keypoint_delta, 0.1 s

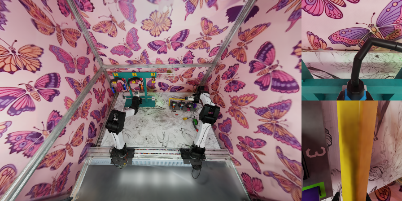R 479 790 630, 5 91 41, 10 -41 91, 23. L -159 726 638, 1 30 95, 100 0 -1, 20. Camera 872, -2 78 63, 100 2 0

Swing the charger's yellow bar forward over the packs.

R501493493500499506499502497 L501516494486492502513491502
